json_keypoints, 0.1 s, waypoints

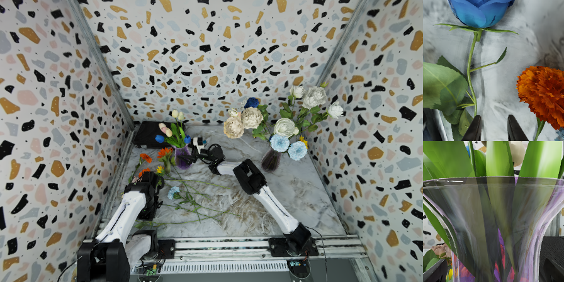R 434 200 145, 5 94 32, 100 -5 -1, 93. L 132 325 59, -1 14 -99, 100 -7 -2, 23. Camera -130 61 881, 64 -2 -76, -2 -100 1
{"right": {"points": [428.3, 86.5, 106.3, 377.9, 202.6, 145.9, 490.6, 197.1, 144.6]}, "left": {"points": [133.3, 308.6, 177.9, 153.1, 323.7, 58.5, 110.4, 326.6, 59.5]}}

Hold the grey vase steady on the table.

{"right": {"points": [428.0, 77.3, 106.1, 378.0, 193.8, 145.4, 490.9, 187.8, 143.9]}, "left": {"points": [131.5, 307.6, 189.0, 149.5, 322.9, 69.9, 111.8, 325.5, 70.5]}}
